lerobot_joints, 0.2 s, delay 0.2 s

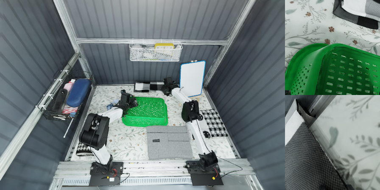R joints 15 160 146 -36 7 59, 653 -138 20, 64 7 -77, -54 -67 -51, 19. L joints -18 97 56 2 -5 -29, 447 176 103, 76 -16 -64, 10 -93 34, 90. Camera -131 90 864, 65 -1 -76, -1 -100 1
{"right_j1.pos": 15.5, "right_j2.pos": 159.8, "right_j3.pos": 145.9, "right_j4.pos": -36.2, "right_j5.pos": 6.5, "right_j6.pos": 59.3, "right_grip.pos": 21, "left_j1.pos": -18.0, "left_j2.pos": 97.1, "left_j3.pos": 55.8, "left_j4.pos": 2.1, "left_j5.pos": -5.1, "left_j6.pos": -29.5, "left_grip.pos": 100}

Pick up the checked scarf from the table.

{"right_j1.pos": 15.5, "right_j2.pos": 159.9, "right_j3.pos": 145.8, "right_j4.pos": -36.1, "right_j5.pos": 6.5, "right_j6.pos": 59.3, "right_grip.pos": 0, "left_j1.pos": -18.0, "left_j2.pos": 97.1, "left_j3.pos": 55.8, "left_j4.pos": 2.1, "left_j5.pos": -5.1, "left_j6.pos": -29.5, "left_grip.pos": 100}
